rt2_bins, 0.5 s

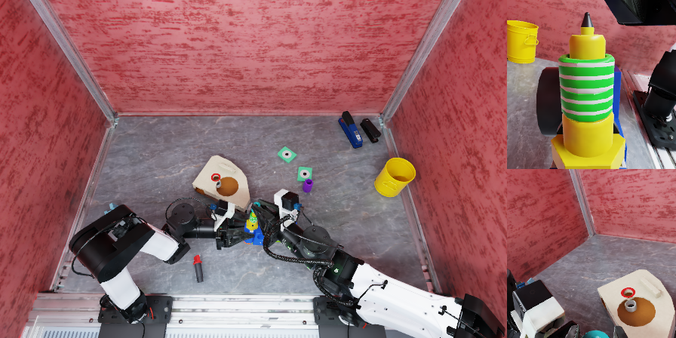R 215 -46 257, 72 69 -6, 66 -71 -26, 18. L 195 -19 143, -1 -100 -4, -97 0 23, 36. Camera -83 -38 924, 52 1 -85, 1 -100 -1

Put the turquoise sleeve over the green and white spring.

0 126 130 123 128 128 128 255 128 128 128 128 128 128 255
